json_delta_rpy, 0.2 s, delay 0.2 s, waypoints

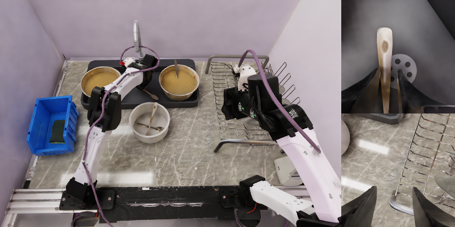R 257 -217 278, 73 22 -64, 27 -96 -1, 50. L 556 144 30, 53 43 -73, 75 -64 17, 26. Camera -121 9 860, 51 -3 -86, -2 -100 2

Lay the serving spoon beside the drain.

{"right": {"position": {"x": -0.1, "y": 0.0, "z": 0.2}, "rotation": {"roll": -0.2, "pitch": 0.1, "yaw": -0.3}, "grip": 0.61}, "left": {"position": {"x": 0.3, "y": -0.6, "z": 58.6}, "rotation": {"roll": -0.2, "pitch": -3.5, "yaw": 1.3}}}
